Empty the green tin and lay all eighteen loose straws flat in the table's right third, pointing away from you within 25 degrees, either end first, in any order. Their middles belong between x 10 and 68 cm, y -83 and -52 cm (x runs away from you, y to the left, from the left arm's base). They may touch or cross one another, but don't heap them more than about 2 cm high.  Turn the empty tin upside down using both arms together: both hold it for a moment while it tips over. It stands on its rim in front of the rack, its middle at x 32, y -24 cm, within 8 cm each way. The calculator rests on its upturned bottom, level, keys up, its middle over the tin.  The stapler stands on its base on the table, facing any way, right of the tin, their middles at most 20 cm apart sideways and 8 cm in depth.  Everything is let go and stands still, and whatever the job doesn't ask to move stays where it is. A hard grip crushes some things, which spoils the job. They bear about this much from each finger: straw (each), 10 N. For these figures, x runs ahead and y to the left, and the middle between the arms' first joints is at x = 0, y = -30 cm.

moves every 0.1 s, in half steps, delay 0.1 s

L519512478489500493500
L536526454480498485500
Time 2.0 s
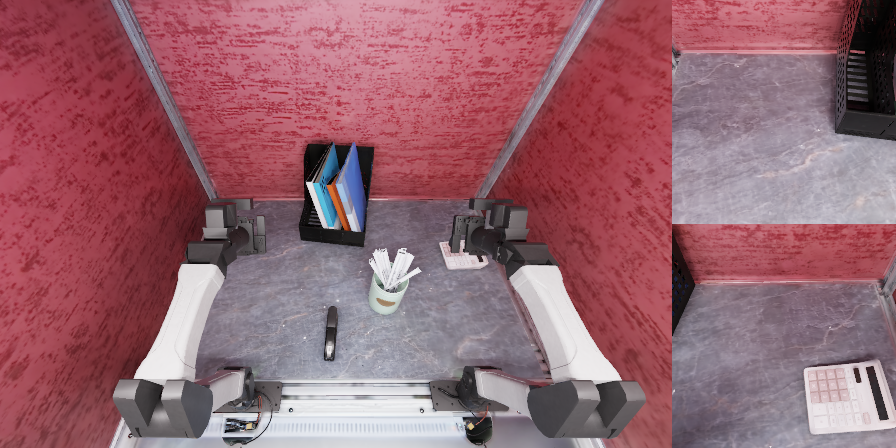C551 R590659358503564577600499497073 L438660357500564577600501499073

L565546418462498479500
L587562386447500475500
L600574366436506478500
L597580355432508483500
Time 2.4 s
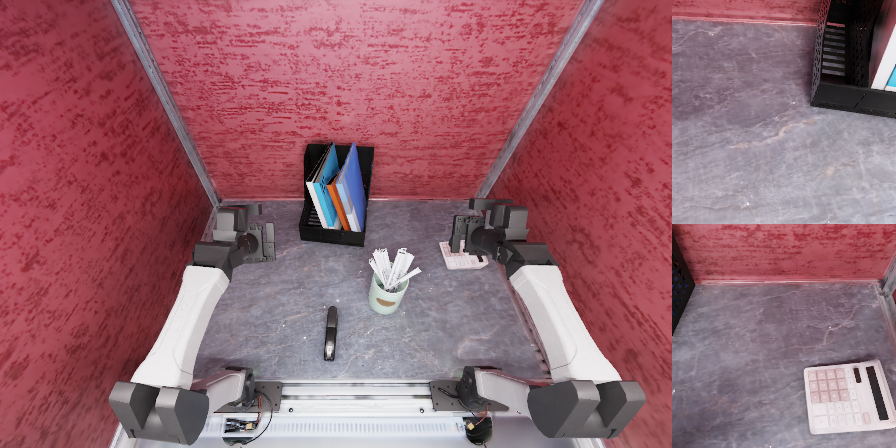C551 R590659358503564577600499497073 L450665346509575565600491496073

L594584351428516493500
L590588346427522501500
L590594350429522507494
L591596356432520511494
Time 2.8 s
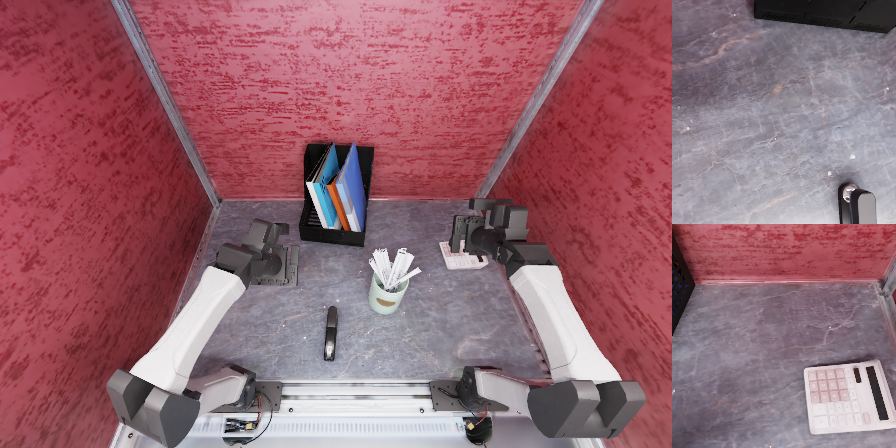C551 R590659358503564577600499497073 L465673330519588544598486486072

L586592366437506516495
L580588375443494517500
L558574396455482518500
L539564414463476519500
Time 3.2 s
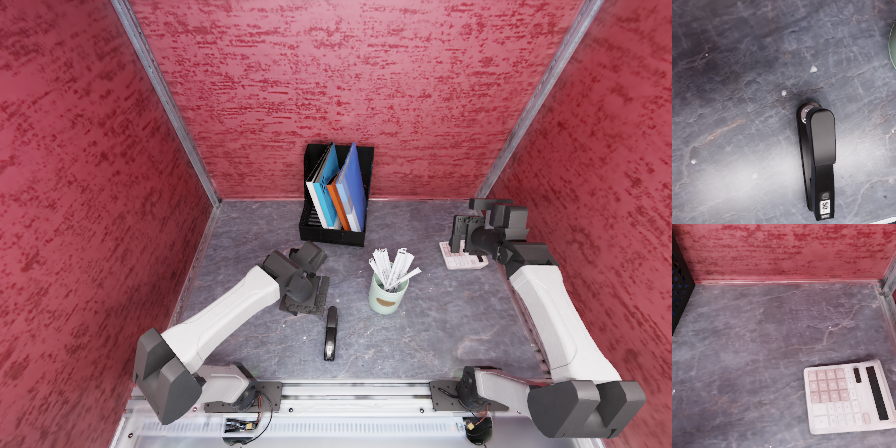C551 R590659358503564577600499497073 L481685311516597517597488478066

L518544440474476517500
L505532458482480514500
L493524473486486512500
L487520478489490511500
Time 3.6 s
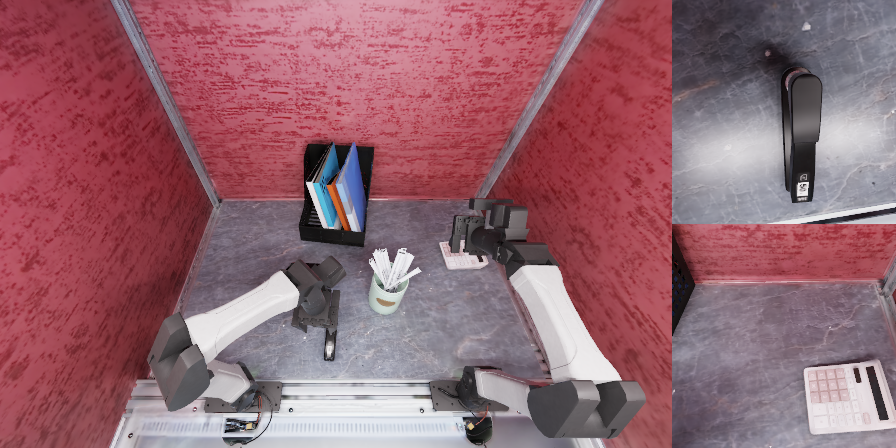C551 R590659358503564577600499497073 L487690304511599509599490487066

L484520480491494511500
L484518480491496511500
L484518482491498511500
L484518482491498511500
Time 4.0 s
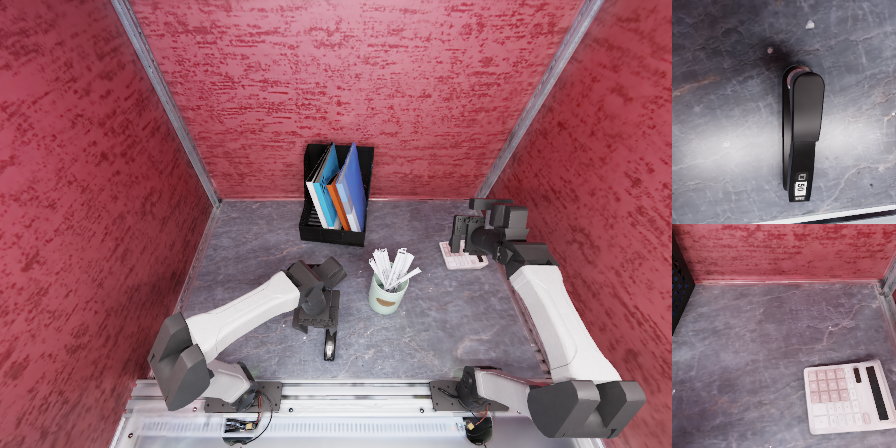C551 R590659358503564577600499497073 L487690303511599508599490490066

L486516484491500509500
L489510489495500507500
L497504496
hold
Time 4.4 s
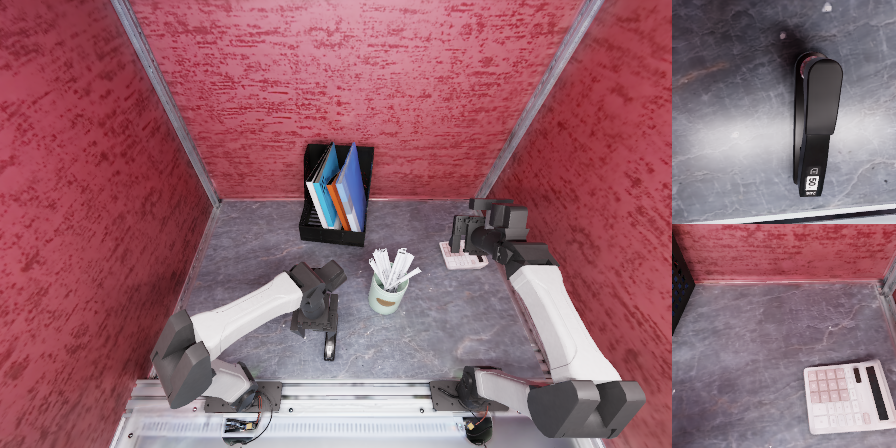C551 R590659358503564577600499497073 L485692301507600504599494491066

hold
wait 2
L527500526517498496500
L552500549533498494500
L562532568548500500500
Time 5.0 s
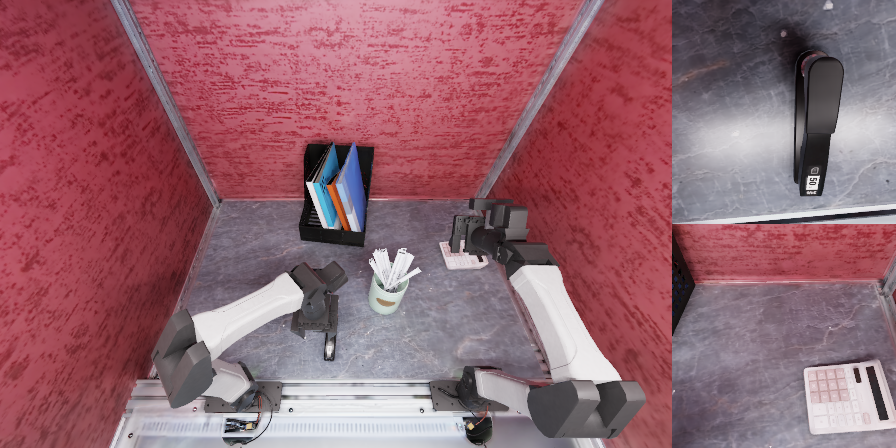C551 R590659358503564577600499497073 L487693301505600507599496490066

L562560583560500506500
L547582575550498504500
L529594558536494505500
L518582545522494499500
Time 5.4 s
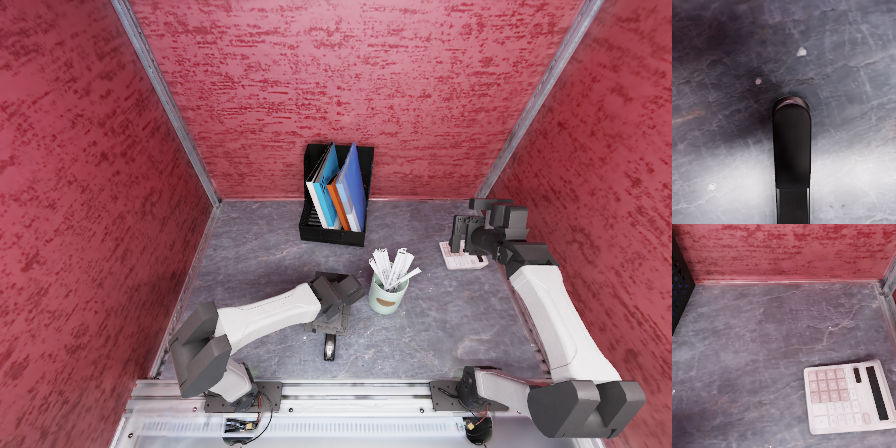C551 R590659358503564577600499497073 L492703307500597525599504487066

L520568535517496492500
L523544527514498488500
L523530523512498487500
L523520523511498489500
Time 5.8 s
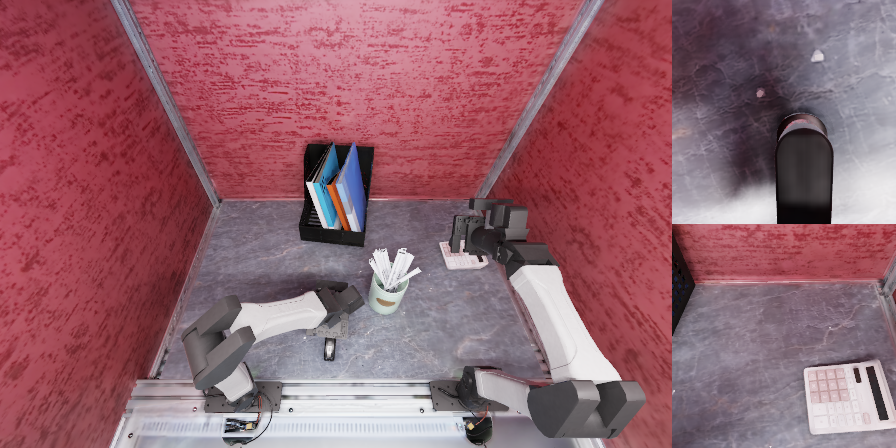C551 R590659358503564577600499497073 L492715310498596529599506488066

L520520521509498491500
L514514516507498495500
L511508511507500495500
L511500511506500497500
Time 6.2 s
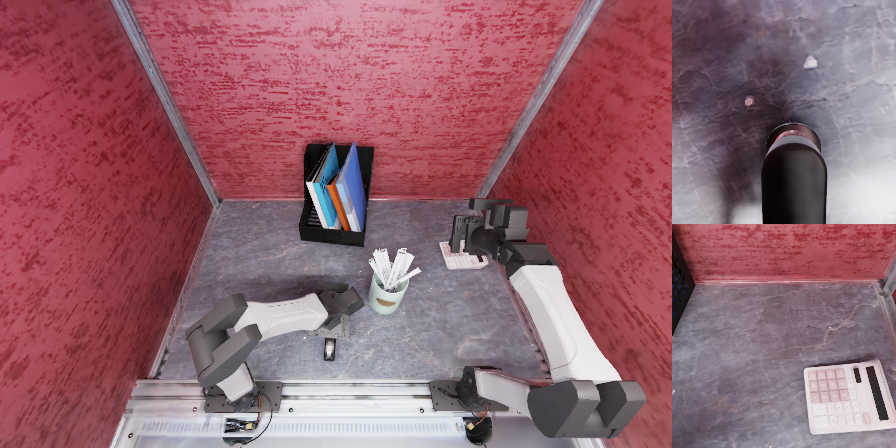C551 R590659358503564577600499497073 L493718311500595531599504489066

L509498511504500497500
L509498509
L509498509
L507498509504500497460
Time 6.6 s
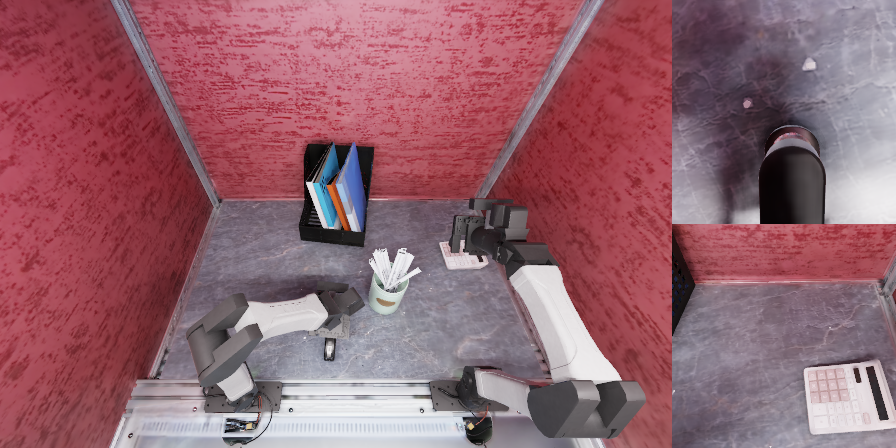C551 R590659358503564577600499497073 L494718311500595532599504489066

L505498507502500498460
L503498504502500498460
L500498502500500500469
L500498502500500500470
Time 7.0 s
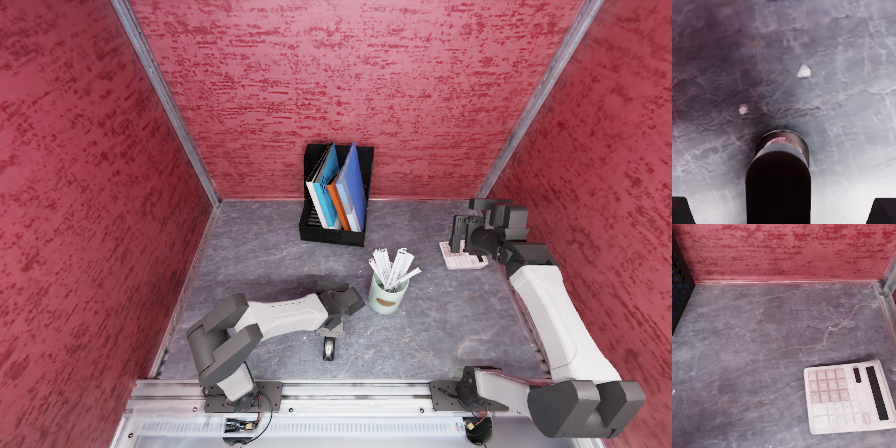C551 R590659358503564577600499497073 L494718312501594533599503489031

L500498502500500500470
L500498502500500500470
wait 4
L506484503
L511468505500500498490
L506454503
L500446498
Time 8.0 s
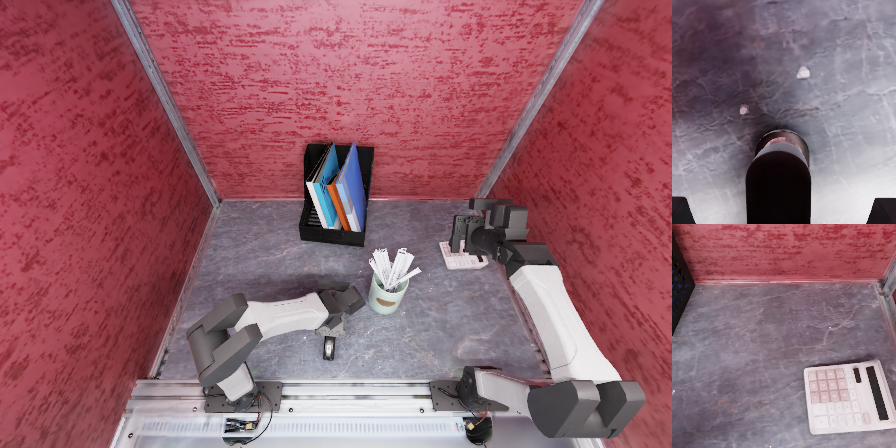C551 R590659358503564577600499497073 L495716313501594533599503489031

L461436507504482501490
L425426521506464503490
L390414538510444497490
L365410549513432494490
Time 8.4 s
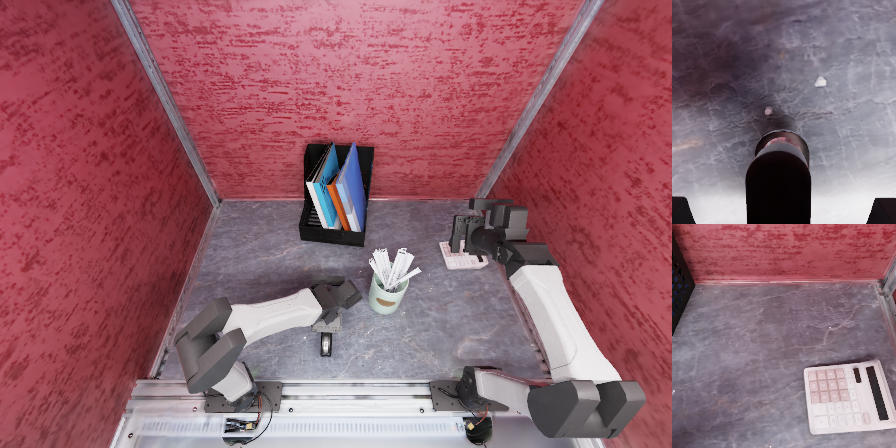C551 R590659358503564577600499497073 L488708315497594534600503502031

L346432535511426493490
L333464513504426497490
L339510481492428501490
L352538461486430502490
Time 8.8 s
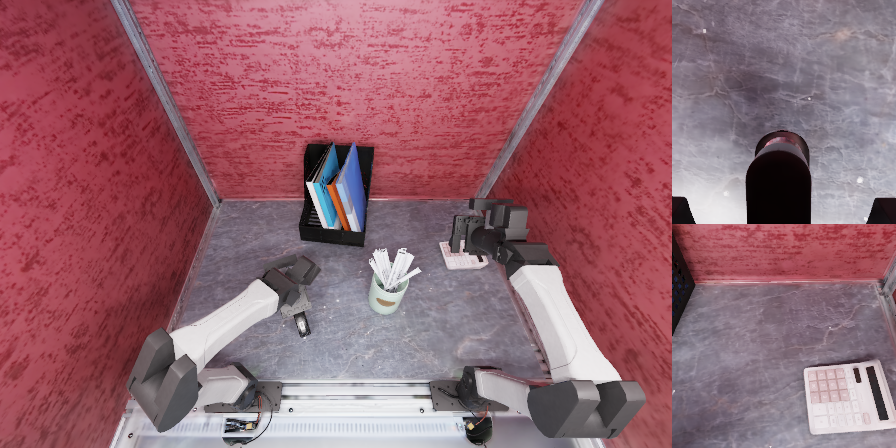C551 R590659358503564577600499497073 L467699322488592538593496538031

R521530513486502498500 L396550446483446504490
R541560525472504498500 L429552443483462504490
R568600539454504498500 L468554464490480501490
R582630539441502501500 L490556485498490498490
